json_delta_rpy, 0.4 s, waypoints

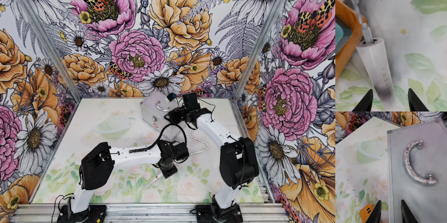R 417 -76 199, 44 67 -60, 71 -67 -23, 29. L 189 -74 41, 10 -5 -99, -87 -49 -7, 50. Camera -130 -69 868, 65 -1 -76, 0 -100 1

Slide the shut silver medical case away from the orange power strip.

{"right": {"position": {"x": 51.3, "y": 10.6, "z": -1.3}, "rotation": {"roll": -6.6, "pitch": -11.0, "yaw": 1.8}}, "left": {"position": {"x": -2.3, "y": 23.8, "z": 47.6}, "rotation": {"roll": -0.6, "pitch": -2.1, "yaw": 1.6}, "grip": 0.54}}
